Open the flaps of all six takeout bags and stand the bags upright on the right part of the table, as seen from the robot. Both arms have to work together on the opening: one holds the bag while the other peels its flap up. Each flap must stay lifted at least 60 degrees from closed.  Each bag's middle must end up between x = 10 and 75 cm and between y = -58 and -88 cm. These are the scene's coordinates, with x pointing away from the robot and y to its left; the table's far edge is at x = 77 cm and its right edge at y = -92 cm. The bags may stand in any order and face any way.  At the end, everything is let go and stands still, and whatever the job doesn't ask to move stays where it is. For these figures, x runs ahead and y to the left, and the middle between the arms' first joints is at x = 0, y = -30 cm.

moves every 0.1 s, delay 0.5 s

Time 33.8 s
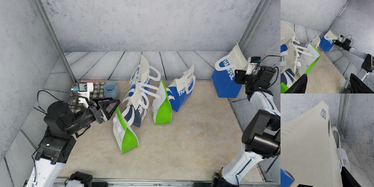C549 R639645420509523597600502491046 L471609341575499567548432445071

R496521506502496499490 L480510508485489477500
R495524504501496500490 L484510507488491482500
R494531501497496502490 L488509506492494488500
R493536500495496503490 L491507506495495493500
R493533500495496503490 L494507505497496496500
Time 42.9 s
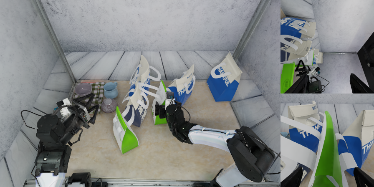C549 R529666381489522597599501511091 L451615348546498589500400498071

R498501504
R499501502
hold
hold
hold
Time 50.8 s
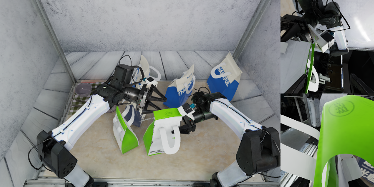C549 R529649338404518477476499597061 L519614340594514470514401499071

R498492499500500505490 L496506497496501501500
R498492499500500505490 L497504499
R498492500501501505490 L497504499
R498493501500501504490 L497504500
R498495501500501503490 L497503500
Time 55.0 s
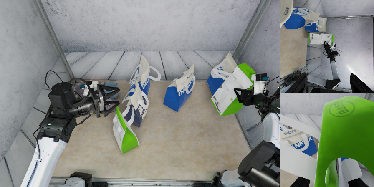C549 R626643383490530595599502510061 L474609347583510555510401503071

R516509509505506493490 L471509511501481496500
R515507508505505494490 L477506510501485497500
R514507508504505494490 L482505508501488497500
R512509506502505496490 L487503507500491497500
R511512504500505498490 L489503507500492498500
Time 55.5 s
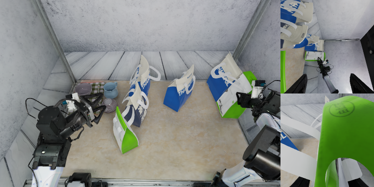C549 R636659388505533594600504494061 L458613346560501580503400499071

R511507504500505497490 L491502508500494498500
R512503505501505496490 L492502507500495499500
R512501505502505496490 L493501507500495499500
R512500506502505496490 L494501507500496499500
R512500506502504496490 L495501506500496499500
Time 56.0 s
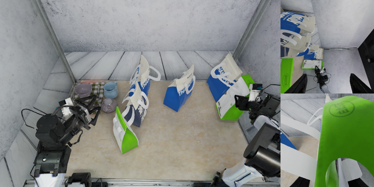C549 R636664388505534594600504493061 L453615346551498586501400498071

R512500506502504496490 L495501506499496499500
R510499505502504496490 L496501506499497499500
R508498504501503497490 L498501505
R506498502501502497490 L499501503
R503497502 L500501502
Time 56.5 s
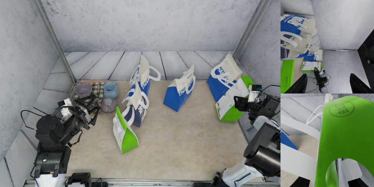C549 R637665388505534594600505493061 L452615346549498587501400497071

R501497501
R500497501
R499497501
R499497501
R499497501
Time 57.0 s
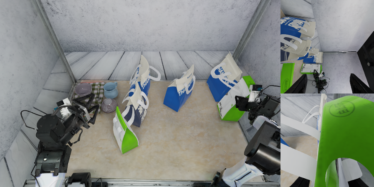C549 R639666389510533594599502489061 L451615348547498588500400498071

R499497501
R499497501
R499497501
R499497501
R499497501
R499497501
R499497501
R499498501
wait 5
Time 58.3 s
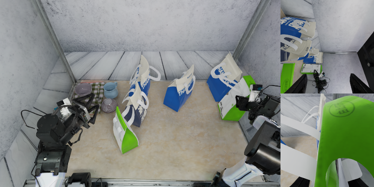C549 R639666389510533594599501489061 L451615348546498589500400498071

R500500499499500501514
R499499499499500501510
R499494499499500501531
R499492498499500501521
R497491495500500502512
R496490491501499502500
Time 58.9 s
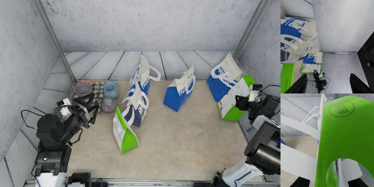C549 R639665389510532594599501489061 L451615348546498589500400498071

R493488481503499502500
R492485471504498502500
R495491454503503503500
R501497443501507505500
R494507443494519508500
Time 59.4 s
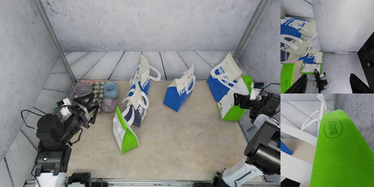C549 R639662390509530595600500490091 L451615348546498589500400498071

R485513449488528511500
R464514458484534511500
R455515461482539511500
R448515470484537509500
R450515475486535507500
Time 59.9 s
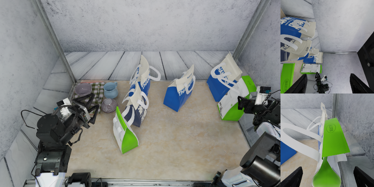C549 R639655375514524596599500485091 L451615348546498589500400498071

R452515483488531504500
R453505490492527500500
R452499497496524497500
R451498501498521496500
R451500504500520494500
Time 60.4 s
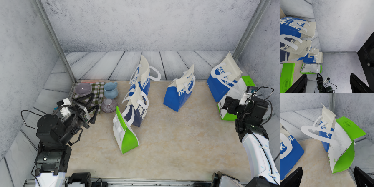C549 R608650370532535588593504464091 L451615348546498589500400498071

R451499508502519493500
R454498516505519491500
R456498523507520490500
R463498530509520489500
R467499535509520489500
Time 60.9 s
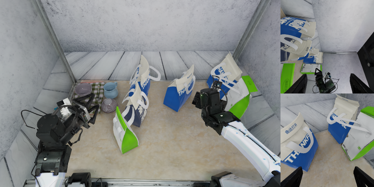C549 R574648375539540583590502456091 L451615348546498589500400498071

R478499532509519490500
R485499529508517490500
R495500518505513491500
R499500512503510492500
R506500502501508492500
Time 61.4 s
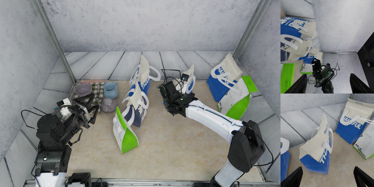C549 R546649390551532580584501446091 L451615348546498589500400498071

R509500496500507492500
R512502493499506492500
R511503493499506492500
R511504493499505492500
R511504493499505492500
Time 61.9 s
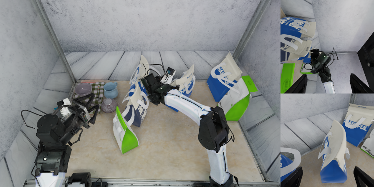C549 R536649403559525577578505438091 L451615348546498589500400498070

R509504494499504493500
R507505495498503494500
R505506497498502496500
R503505498498501497500
R501504499
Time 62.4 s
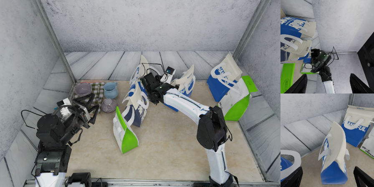C549 R537648402561524575577504436091 L451615348546498589500400498070

hold
hold
hold
hold
R499504507502500502500
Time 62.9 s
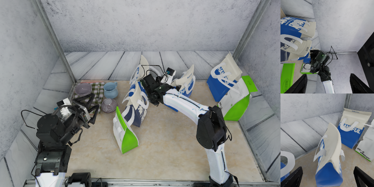C549 R539649401565521573575499434091 L451615348546498589500400498071

R499508512504500504500
R505518520504500504500
R510526525503499503500
R516529526501499502500
R516527526500499502500
R510518521500498502500
R506511516500498502500
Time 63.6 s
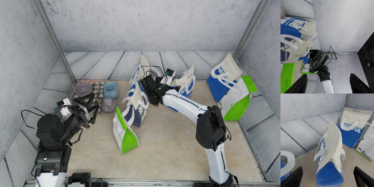C549 R538652402565521574575501434091 L451615348546498589500400498071

R503506511500497502500
R502504509500497502500
R501503507500498502500
R500500507500498503500
R499499507500498503500
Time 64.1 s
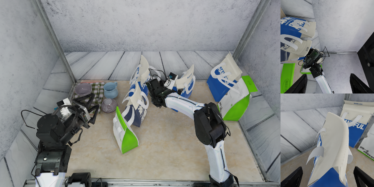C549 R546664408567520571573498432091 L451615348546498589500400498070

R499499506500498503500
R499499506500498503500
R499498506500498503500
R499498506500498502500
R499497505
